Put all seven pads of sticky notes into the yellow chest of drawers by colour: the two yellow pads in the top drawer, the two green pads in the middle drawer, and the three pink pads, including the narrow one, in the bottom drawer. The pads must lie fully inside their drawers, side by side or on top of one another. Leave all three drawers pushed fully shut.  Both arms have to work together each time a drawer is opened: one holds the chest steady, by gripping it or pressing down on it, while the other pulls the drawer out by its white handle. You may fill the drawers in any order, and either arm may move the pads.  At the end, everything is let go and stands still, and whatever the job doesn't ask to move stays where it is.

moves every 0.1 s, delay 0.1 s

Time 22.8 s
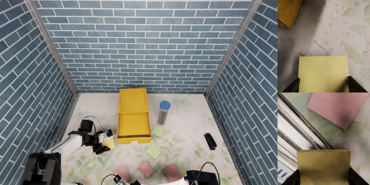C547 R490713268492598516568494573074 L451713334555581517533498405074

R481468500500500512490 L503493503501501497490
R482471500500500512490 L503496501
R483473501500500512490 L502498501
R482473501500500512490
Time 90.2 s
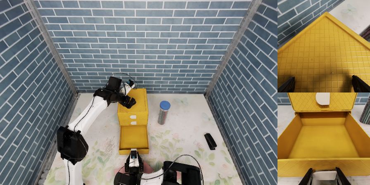C547 R492712320497532595600501503037 L485667388549573548572496431093

R500504500 L509456518513499491500
R500504499 L510456519514499491500
R500504500 L510456519514499491500
R500504500 L510456520515499491500
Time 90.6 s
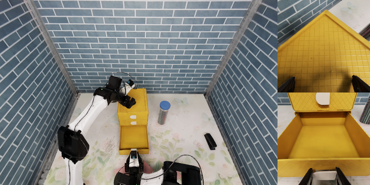C547 R492712320497532595600501503037 L485667387549574546572496431093

R500504500 L510456520515499491500
R500504500 L510456521516499490500
R500504499 L510456521516499490500
R500504500 L510459520515499491500
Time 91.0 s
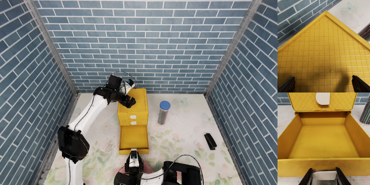C547 R492712320497533595600501503037 L485665388549574546572496431093

R500504500 L510465517513499492500
R500504500 L508473514511500493500
R500504500 L506484510508500495500
R500504500 L504489507506500497500
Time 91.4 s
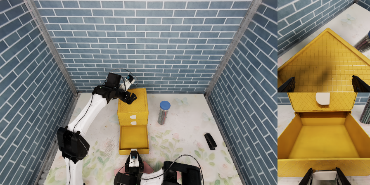C547 R492712320497533594600501503037 L487658391552567553573497432093

R500504500 L503493504504501498500
R500504500 L501496501
R500504500
R500504500 L500501498
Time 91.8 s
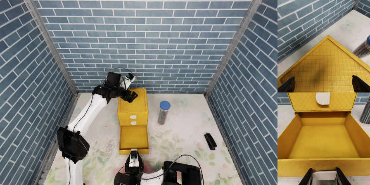C547 R492712320497533594600501503037 L488656393554563556573498431093

R500504500 L499501498
R500504500 L499501498
R500504500 L499499498
R500504500 L499499498
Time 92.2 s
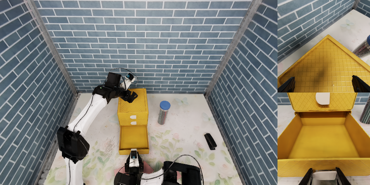C547 R492712320497533594600501503037 L488657393554563555573498431093

R500504500 L499498498
R500504500 L499496499
R499504500 L499496499
R500504500499500500536 L499496499
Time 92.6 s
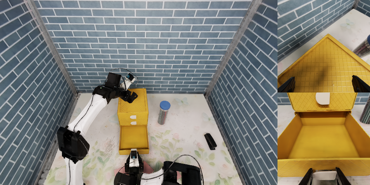C547 R492712320497533594600501503037 L488657393554564555573498431093

R500504500499500500536 L500497498
R500499502502501498523 L499497499
R498490504506502498500 L500498499
R497487505507502499500
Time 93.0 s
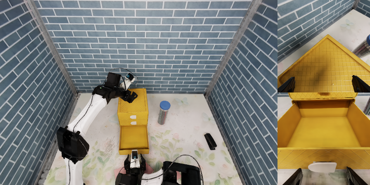C547 R492716318494540592600502505071 L488656393554563555573498431093

R497486505507502499500
R501488499506503499500 L496501487497492502500
R505492493505503498500 L492501475494484504500
R507496488502502497500 L491501462493480505500
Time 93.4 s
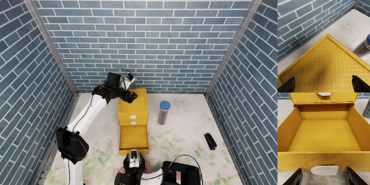C547 R492715319496537593600502504071 L488657391552565556574498433093

R508498484500500497500 L493498458493479504500
R506497483499499498500 L491502459493478504500
R505495488 L489507476494481504500
R508491485497497500500 L488513476493481504500
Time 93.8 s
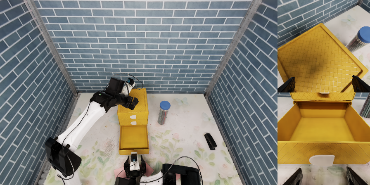C547 R493716315497538593600498505071 L488653376543569559582497443093

R510487480494495500500 L489516472493481504500
R513484473491492500500 L489517462492480504500
R510488478492494500500 L492509472495484503500
R515493482489493498500 L491508473496483502500
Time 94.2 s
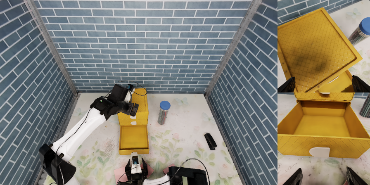C547 R495712310492541591600498509071 L488655365534574559588496454093

R521498484486493496500 L490514472496482502500
R526497482483491496500 L489522464494480503500
R526496483482490496518 L491524461494481503500
R527499485481489494518 L490525464495480502500
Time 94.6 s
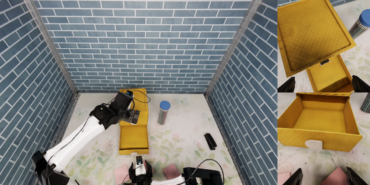C547 R500709306487552585599499515075 L487658353527576559593495464093

R529503487481489492510 L487528466495479502500
R532505488481489491505 L487531468495479503500
R534505489481490491500 L488532468495479503500
R535506488481490491500 L487533469495480502500
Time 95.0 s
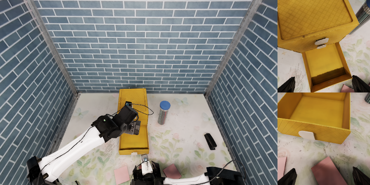C547 R507708302482565574597499524092 L487665340520580557597493476093

R526507489486492492500 L487524480497483502500
R526508488486491492500 L486524481497483502500
R529508488485491492500 L488525479498483502500
R535506489484491493500 L487533471497483503500
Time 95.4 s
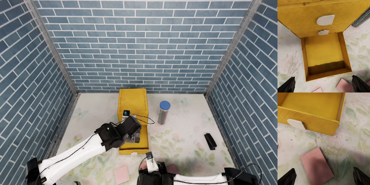C547 R514708301482574564595498530093 L486671332514583554599491487093

R527504489487493495500 L488526478498486504500
R526505488487493494500 L487525480498486503500
R528507487487492493500 L487525479498485503500
R534505489486493494500 L486532472497484504500
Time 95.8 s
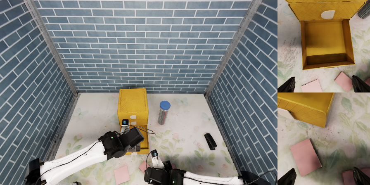C547 R522707299482583553594498534093 L485680322510586550600490497093

R527504489489494496500 L488525479498487504500
R527505487488493495500 L486525480498487504500
R529507485487493494500 L485526478499487504500
R534506486485493494500 L484532472498487505500
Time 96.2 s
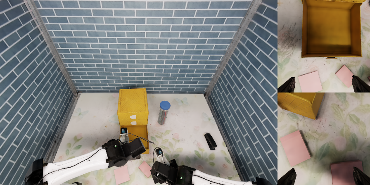C547 R530707299483588545593499537093 L484687313506588546599490506093

R526505486488494495500 L487524479499489505500
R525507484488493495500 L486524481499488504500
R525508481488492495500 L486526478498487504500
R528507482487493495500 L484533472497487505500
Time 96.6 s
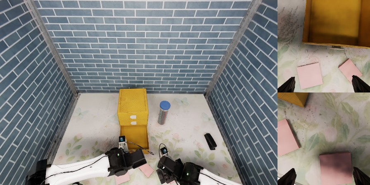C547 R538707297487593535592498539093 L483694305503590543599490514093

R522506484489493496500 L487526478498490505500
R517507485491494497500 L488525482498490504500
R513506486492495498500 L488524484498490504500
R511505488494496499500 L487525483498491505500
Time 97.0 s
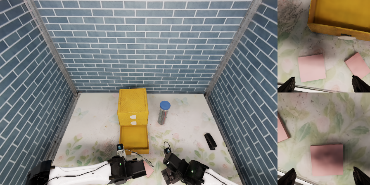C547 R544708295489596528591498542093 L481700297500592540597490521093

R510505489494497499500 L488523484498492506500
R509505490495497500500 L488520487499492506500
R507504491496498500500 L488516493500493506500
R504504491496498501500 L487515494500494507500
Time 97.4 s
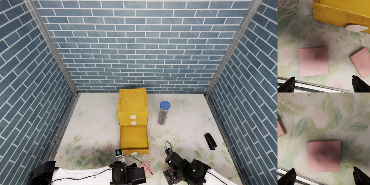C547 R546708294490596525590498543093 L481704292500593538596490526093

R502504492497498501500 L487515495500495507500
R502504492497498501500 L486516493500496508500
R502503493497498501500 L486516493500497508500
R502503493497498501500 L486516494500497508500
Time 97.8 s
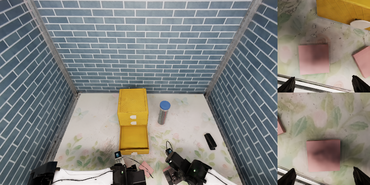C547 R547708294490596524590499543093 L481706290499593537595490528093

R501502494 L486515495500497508500
R501502496 L486513497500497508500
R500501498 L487510499501497508500
L487509500501498508500
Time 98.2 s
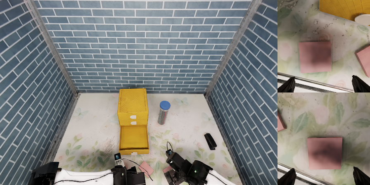C547 R547709292489597522589500545093 L480708288499593536595490529093

L487509500501498509500
L487509500501498509500
L487507500501499508500
L489503501502499506500
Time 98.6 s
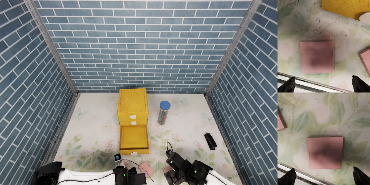C547 R547709292488597522589501545093 L479710288495594535595493530093

L492500502502500504500
L496499503
L498500503
L499500502
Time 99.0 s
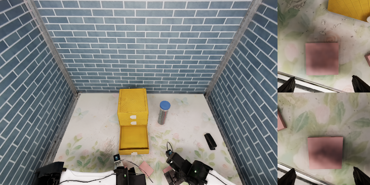C547 R547709292488597522589501545093 L477710288491593536595497531093

hold
hold
hold
hold
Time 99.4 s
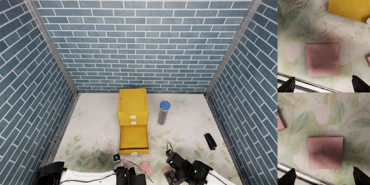C547 R547709292488597522589501545093 L477710288491593537595497531093

R498510504 L500509504500500499500
R497518507502500501500 L500517507500501498500
R497517506 L501517506
R495516507502499502500 L505516508500501497500
R492512508503499503500 L508515508501501496500
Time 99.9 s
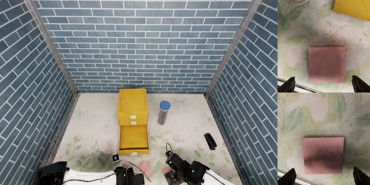C547 R548714292490597520590500544093 L475715289489592537595499531093

R493513508503500502500 L507516508501501496500
R494513506 L505514507501501497500
R495510505 L506510506500501496500
R495508505 L507508506500500497500
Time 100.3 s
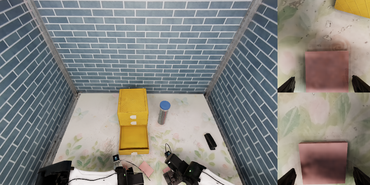C547 R547718293490597521590500544093 L474719291490592537595498531093

R497507504501500501500 L505509505
R498507504 L504509504
R498508503 L503509504
R498506502 L504506504
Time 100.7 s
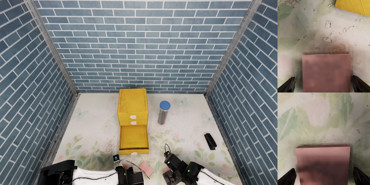C547 R547721294490597521590500544093 L474722292490592537595498531093

R498504501 L505504503
R497501502 L505502502
R498501501 L504502502
R498501501 L504502502
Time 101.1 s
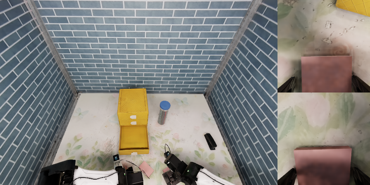C547 R547722294490597521590500544093 L474723292490592537595498531093

L504502502
L504502501
L504502501
L503502501
